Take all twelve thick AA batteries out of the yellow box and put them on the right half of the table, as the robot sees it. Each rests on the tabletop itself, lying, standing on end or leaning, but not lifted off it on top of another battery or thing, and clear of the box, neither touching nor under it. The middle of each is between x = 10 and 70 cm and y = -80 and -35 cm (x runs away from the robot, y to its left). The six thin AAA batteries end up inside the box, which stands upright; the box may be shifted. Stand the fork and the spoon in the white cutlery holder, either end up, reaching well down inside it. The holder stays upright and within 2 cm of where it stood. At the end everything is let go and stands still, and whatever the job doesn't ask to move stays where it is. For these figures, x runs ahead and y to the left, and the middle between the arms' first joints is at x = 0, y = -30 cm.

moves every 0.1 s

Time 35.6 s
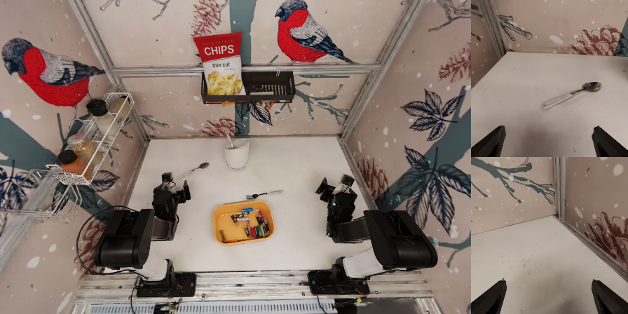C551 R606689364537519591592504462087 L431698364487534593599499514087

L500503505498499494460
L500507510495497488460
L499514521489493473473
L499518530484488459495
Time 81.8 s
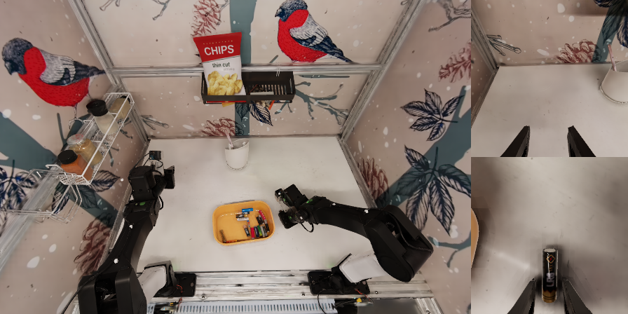C551 R553714337488595529588496548026 L430669363502543590600498499037

R498507497498498501500
R498507497497498501500
R499507496497498501500
R499498496497498501500
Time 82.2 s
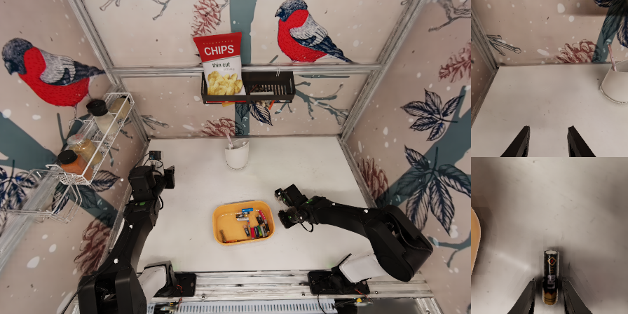C551 R553714337487595530587497548026 L430669363502543590600498499037

R500489496497498501500
R500464496497499500500
R500439497
R487419498500500502490
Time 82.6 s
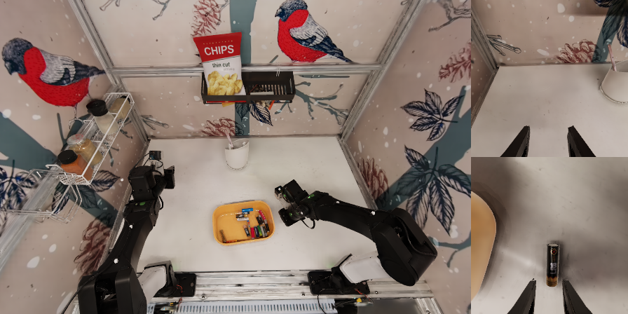C551 R552705338486595528587498549024 L430669363502543590600498499037

R477416492499500502490
R458445479494501500494
R444472469491503499500
R435493468490506499500
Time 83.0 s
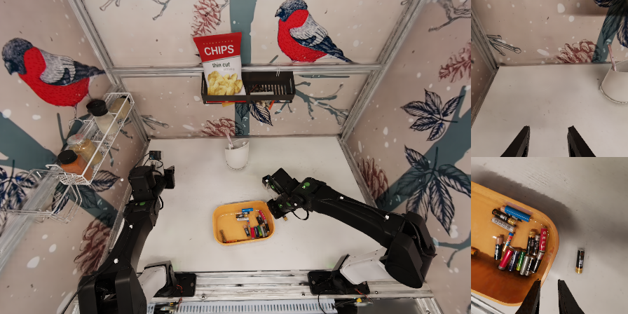C551 R534688334481595525584503554016 L430669363502543590600498499037

R433498472491509499500
R429492480494511502500
R425488484496511503500
R424488484497510504500
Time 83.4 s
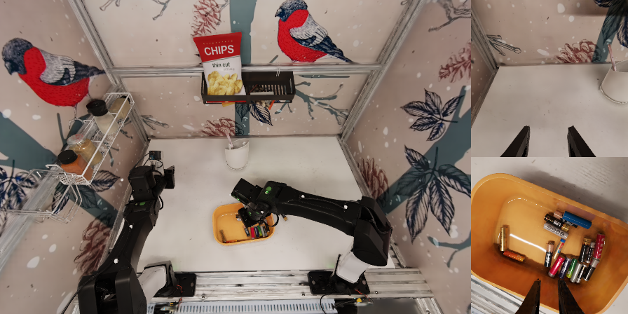C551 R508689326481597517585508552016 L430669363502543590600498499037

R425491483496510503500
R440506485497509502500
R454521488497508501500
R478538493498507500500
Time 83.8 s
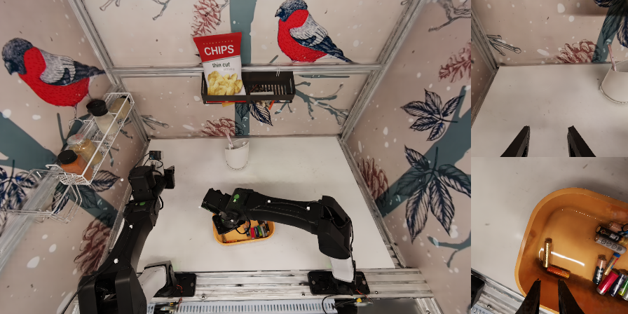C551 R489695320481597514587510548016 L430669363502543590600498499037

R488545499500506501500
R492536502501504503500
R492527503502503504500
R490511504502502505500
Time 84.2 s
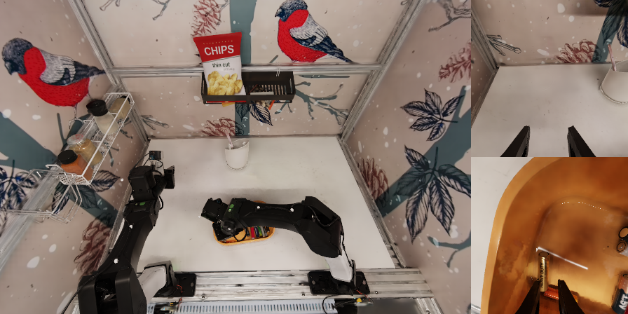C551 R489708319483598513589510545016 L430669363502543590600498499037

R491501504502502504500
R493496503502502503500
R495496502
R497496501
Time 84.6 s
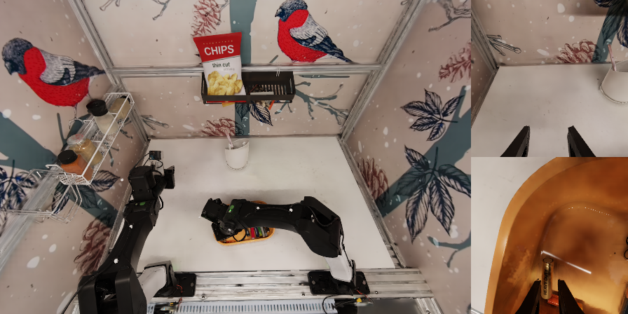C551 R487709320480597514589511545016 L430669363502543590600498499037

R498497501
R498497501
R498497501
R498497501
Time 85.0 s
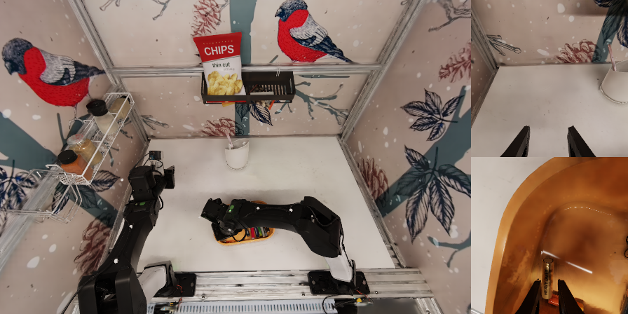C551 R487709320480597514589512544016 L430669363502543590600498499037

R498497501
R498497501
R499497502
R500498501
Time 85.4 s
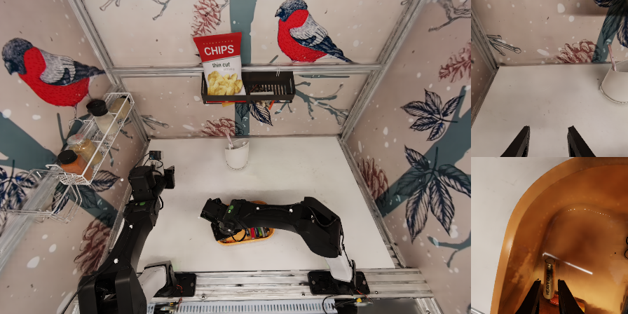C551 R487708320480597515589512544016 L430669363502543590600498499037

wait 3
R500506500
R498512501
R498517501
R497520501
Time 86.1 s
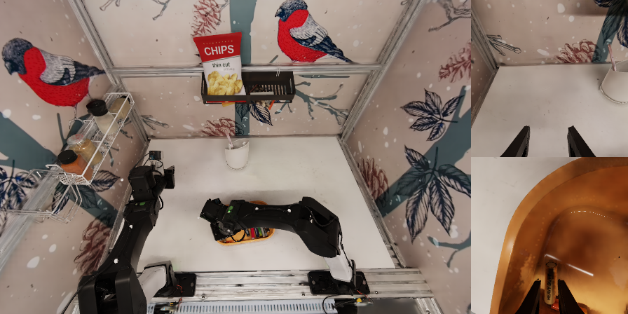C551 R486710321480597515589512544016 L430669363502543590600498499037

R499518501
R500515501
R502511500
R503510500
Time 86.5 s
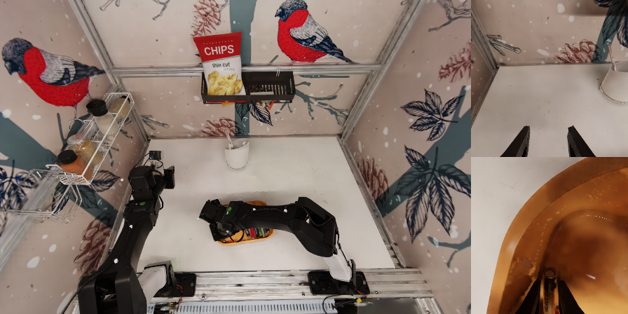C551 R485712321479597516589512544016 L430669363502543590600498499037

R504509499
R504509499
R504509499
R505510499
R504509499
R503506499
